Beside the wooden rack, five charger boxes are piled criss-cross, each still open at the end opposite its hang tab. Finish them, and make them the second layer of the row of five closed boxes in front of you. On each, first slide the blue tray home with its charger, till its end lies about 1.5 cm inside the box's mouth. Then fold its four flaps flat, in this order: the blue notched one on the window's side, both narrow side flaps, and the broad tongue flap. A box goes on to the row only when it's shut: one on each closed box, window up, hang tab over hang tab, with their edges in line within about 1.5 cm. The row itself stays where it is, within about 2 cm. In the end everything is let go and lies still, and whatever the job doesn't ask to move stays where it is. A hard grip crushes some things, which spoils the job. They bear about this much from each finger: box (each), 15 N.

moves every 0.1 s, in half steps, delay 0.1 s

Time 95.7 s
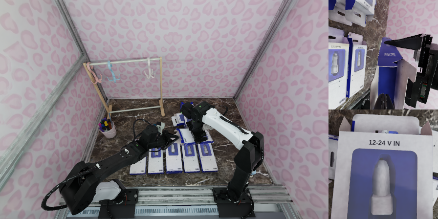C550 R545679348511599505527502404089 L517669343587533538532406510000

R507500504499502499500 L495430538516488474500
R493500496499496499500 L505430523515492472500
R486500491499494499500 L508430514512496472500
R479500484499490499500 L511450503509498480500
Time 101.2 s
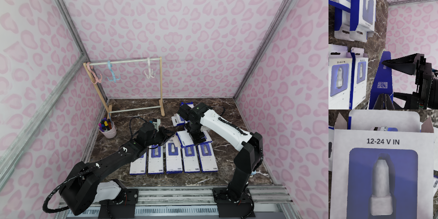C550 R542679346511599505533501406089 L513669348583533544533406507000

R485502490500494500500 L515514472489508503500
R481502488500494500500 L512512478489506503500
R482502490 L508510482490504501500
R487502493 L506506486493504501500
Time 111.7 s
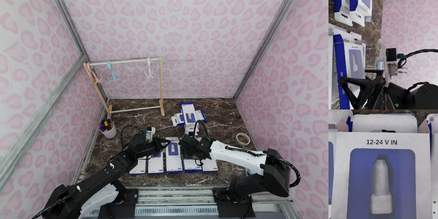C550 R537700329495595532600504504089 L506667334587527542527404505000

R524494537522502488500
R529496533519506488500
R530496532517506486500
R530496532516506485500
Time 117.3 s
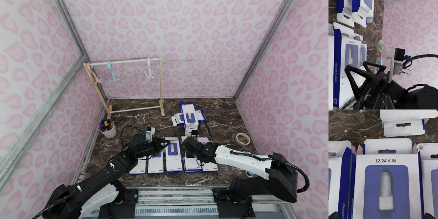C550 R539697338492585552600508503097 L506668334586527543528404506000

R468440643500490497500
R476458655497488491500
R494472663496488490500
R504480664497486491500
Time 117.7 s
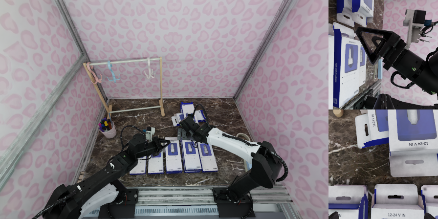C550 R534689362493585552600507502097 L506668334586527543528404506000

R524490662497486491500
R535496659499486493500
R543504644499488493500
R547508629499488496500
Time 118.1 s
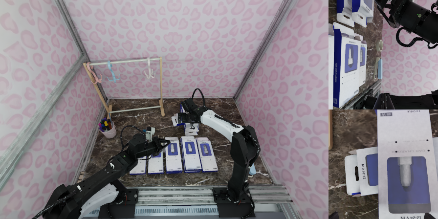C550 R538689389496586551600503503097 L506668334586527543528404506000

R539506590500490497500
R529502563501492499500
R513496534500492500500
R504492521501494501500
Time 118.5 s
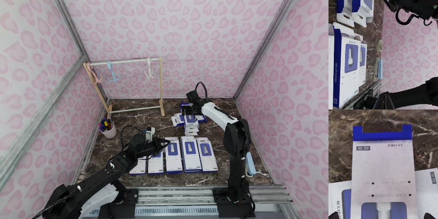C550 R546691403497587550600501503097 L506668334586527543528404506000

R497490514503494503500
R498494510
R498494510
R498492510
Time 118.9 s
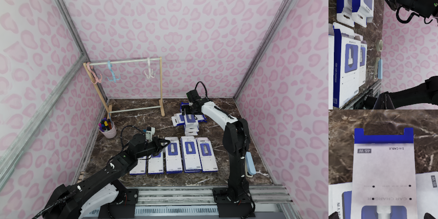C550 R546691404496587550600501505097 L506668334586527543528404506000

R500494511
R501492510
R501494510
R500496508
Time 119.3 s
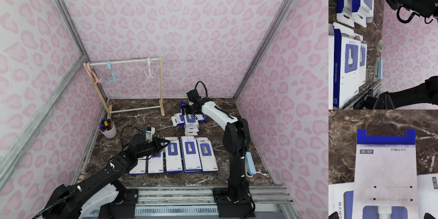C550 R545691404495587550600502507097 L506668334586527543528404506000

R498498507
R498500504
hold
hold
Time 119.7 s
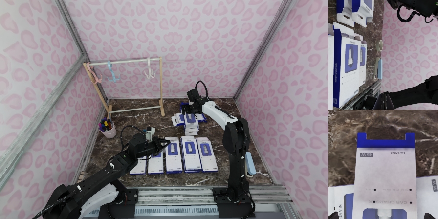C550 R545690405495586551600502507097 L506668334586527543528404506000

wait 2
R503506500499502499500
R504510499
R506516500496504498500
R506518500
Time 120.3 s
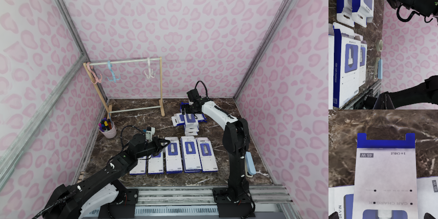C550 R545691405494586551600502507097 L506668334586527543528404506000

R506518500496504498500
R506518500
R504516499496502498500
R504516499
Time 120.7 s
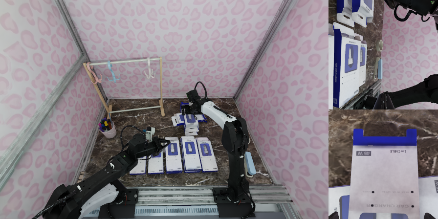C550 R545693406495587549600502506097 L506668334586527543528404506000

R504520499494502497500
R503522497494502497500
R503518497
R504516496
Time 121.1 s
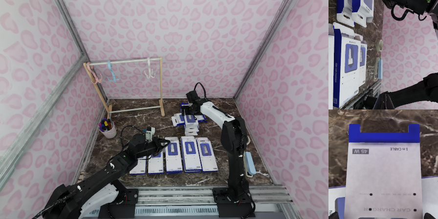C550 R546696406496588548600501506097 L506668334586527543528404506000

R504516496496502498500
R504518496
R504524493494502497500
R504526493493502496500
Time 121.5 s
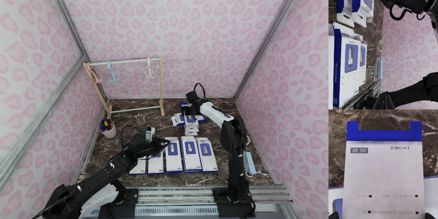C550 R546697406496588547600501506097 L506668334586527543528404506000

R504524493493502496500
R504524493494502497500
R504520493494502497500
R503512494
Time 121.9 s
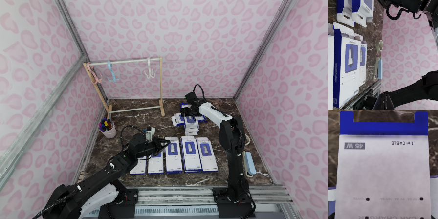C550 R546701406497589545600500506097 L506668334586527543528404506000

R503510494
R503508494
R503506494
R503504494
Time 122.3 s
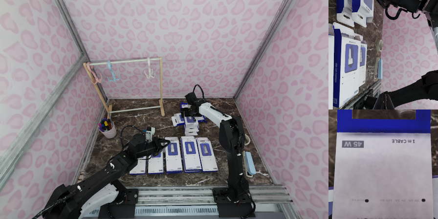C550 R546701406497590544600500506097 L506668334586527543528404506000

R503504494
R503504494
R503504494
R503504494
R503504497
R503502497
hold
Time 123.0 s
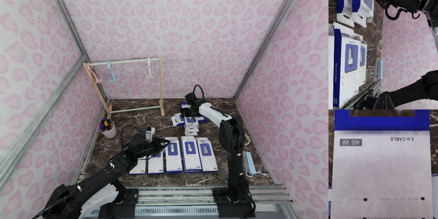C550 R546702405498590544600500505097 L506668334586527543528404506000

hold
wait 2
R500502500500500500495
R499502499500500500495
R500502500500500500494
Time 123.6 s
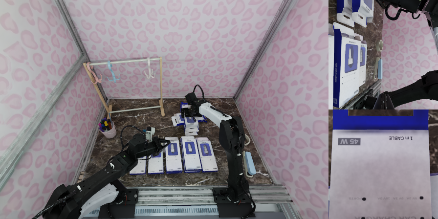C550 R546702405498590544600499505094 L506668334586527543528404506000

R500502500500500500494
R500502500500500500495
hold
hold
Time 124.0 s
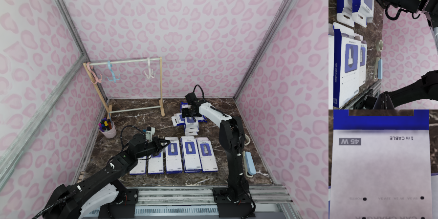C550 R546702405498590544600499505089 L506668334586527543528404506000

hold
R499496499500498500500
R497488500501496501500
R493474490501484504500
R486460480501470504500
R475448444498434510500 L499502499503502500500
R468436411495404515500 L500502497
R462422373501372524500 L506502500511510509500
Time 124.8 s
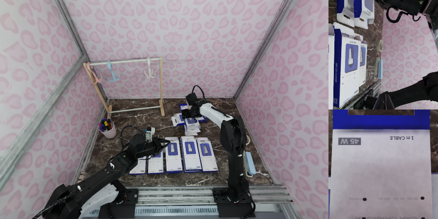C550 R545702401492591540598500520089 L506668334586528543528404506000

R456410355510352534500 L510496505521518513500
R453404337524344543500 L516492523539534524500
R449400330537344553500 L522482540553548530500
R455406339544364558500 L522476561568562532500
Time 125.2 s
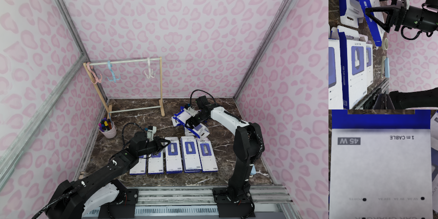C550 R543694379459588523566511574089 L506670337587532539536407496000

R459410352545382559500 L519478570577572529500
R468422390540414551500 L509486571573568522500
R475434422531440542500 L501490565569564515500
R483450453519464529500 L496490542551550507500
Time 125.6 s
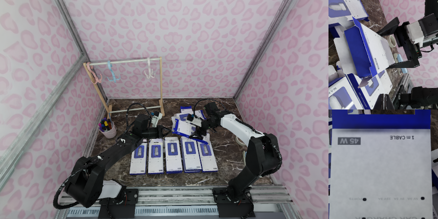C550 R540687361436576508522508597089 L508669351590535528544418463000

R488460470511480520500 L496488528537536501500
R489464480507488516500 L500488506521524499500
R491466481504492516500 L503488497511516497500
R492466483502494514500 L502488496504510499500
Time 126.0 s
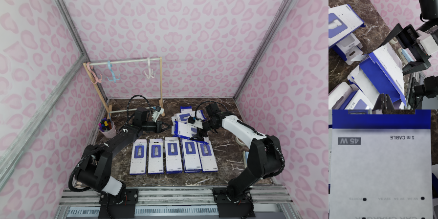C550 R539685358430571505509502600089 L507669359592534519538429440000

R492466483502494514500 L500488497501508499500
R492468486503494511500 L501488499501506499500
R493480490501496510500 L501490499500506497500
R497492494 L500494500
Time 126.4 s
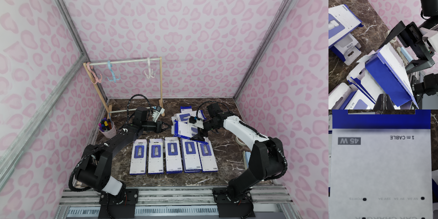C550 R538681356427568504507501600089 L508668359593533517536431437000

hold
hold
hold
hold
